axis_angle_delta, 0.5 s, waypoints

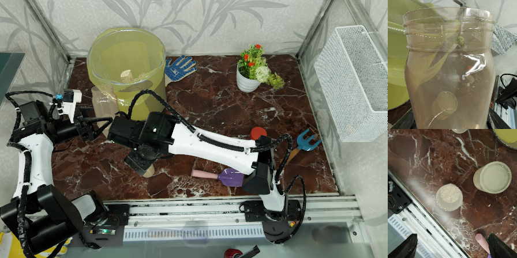R 143 117 206, 19 24 -95, 77 -64 0, 82. L 261 249 245, 49 -85 -18, -72 -52 47, 70. Camera -127 -12 887, 46 -2 -89, -3 -100 1

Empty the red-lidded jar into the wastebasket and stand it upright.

right position: 0.8 1.6 -1.8; rotation: 0.37 -0.44 -0.82 2.8; gripper: 8.1
left position: -1.9 3.1 -5.6; rotation: 0.37 -0.72 0.59 11.7; gripper: 3.0
